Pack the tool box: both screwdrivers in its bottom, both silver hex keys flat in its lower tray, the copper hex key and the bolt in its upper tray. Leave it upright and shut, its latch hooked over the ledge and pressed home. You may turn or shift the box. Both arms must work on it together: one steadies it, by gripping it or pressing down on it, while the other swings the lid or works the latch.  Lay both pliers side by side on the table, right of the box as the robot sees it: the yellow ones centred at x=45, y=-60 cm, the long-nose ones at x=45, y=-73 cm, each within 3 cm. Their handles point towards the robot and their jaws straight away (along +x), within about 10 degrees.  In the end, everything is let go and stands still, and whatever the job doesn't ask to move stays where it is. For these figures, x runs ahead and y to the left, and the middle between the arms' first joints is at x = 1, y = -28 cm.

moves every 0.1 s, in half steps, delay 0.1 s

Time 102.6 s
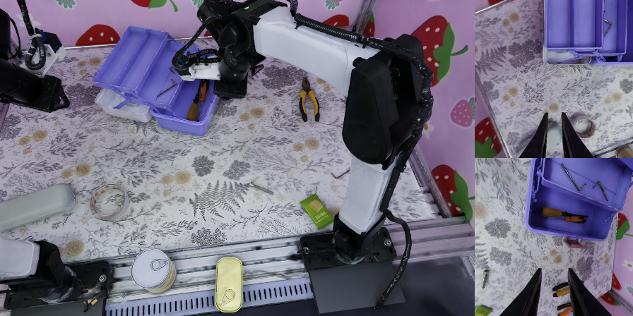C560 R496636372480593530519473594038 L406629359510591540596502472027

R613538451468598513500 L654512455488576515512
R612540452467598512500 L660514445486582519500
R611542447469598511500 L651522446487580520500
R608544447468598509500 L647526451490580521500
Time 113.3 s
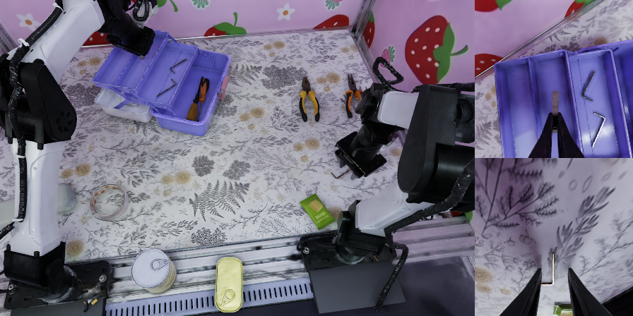C560 R570674340500600500554499416038 L438641414508588546591512460006

R498514494 L500512500
R498512489497500502462 L500500504503500498514
R499510487497500502462 L500498504503500498511
R497510485496500500483 L499500503502500499509
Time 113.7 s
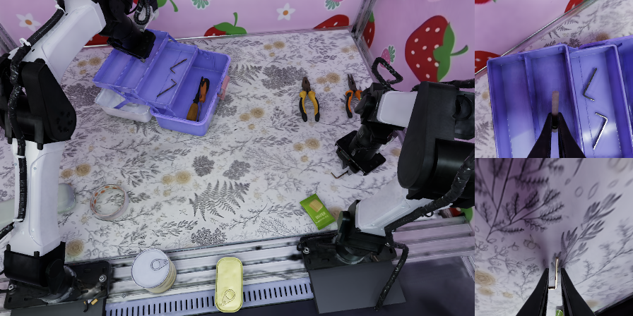C560 R570674341500600501554500416004 L438643414508589545591512460017

R496510486
R496510486
R497510485
R497510485
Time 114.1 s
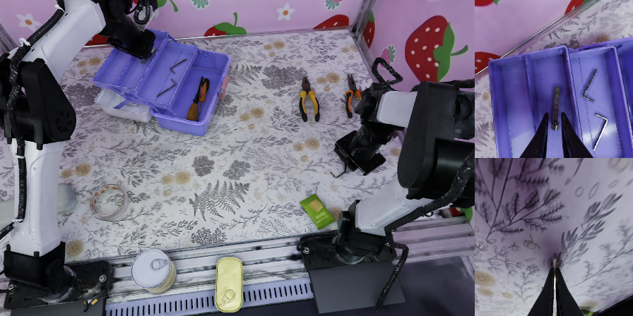C560 R570674341500600501554500416004 L438643414508588546591512460017

R497508485
R496508486 L500472496
R496508486 L501442490
R496484486 L497410485506500498500
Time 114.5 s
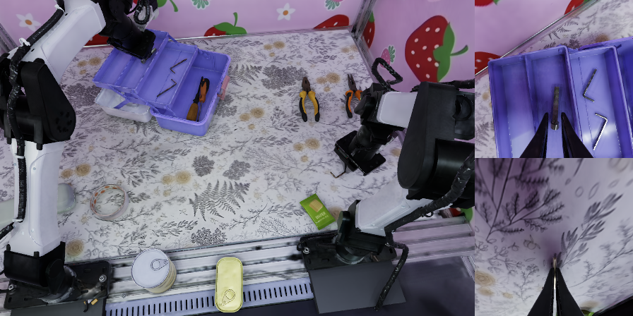C560 R570674341500600501554501416004 L438639414509588547591512460017

R497460485 L497404481508500497500
R488424489497490502497 L474436441
R481392503503482501497 L456444417496498498500
R456396524511454498497 L434460383492496495500
